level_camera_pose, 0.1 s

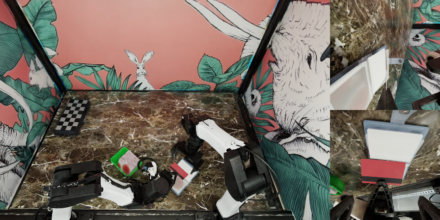R 85 777 331, -28 92 -28, 77 4 -63, 92. L 51 826 305, 62 45 65, 33 -89 31, 0. Camera 881, 1 77 63, 100 -1 0
R521694333472592472577504437092 L513706326562545565533411531000

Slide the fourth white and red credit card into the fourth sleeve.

R521696330472591470574501433093 L517703326564538566527408527000
